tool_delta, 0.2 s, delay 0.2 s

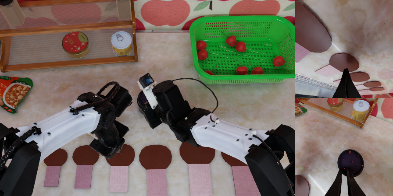R 4 770 394, -43 69 59, 81 0 59, 13. L -96 812 262, 14 98 -10, 57 0 82, 0. Camera 848, 0 88 48, 100 0 0

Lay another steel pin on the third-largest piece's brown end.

R509500501500503500499 L501500503499500500512
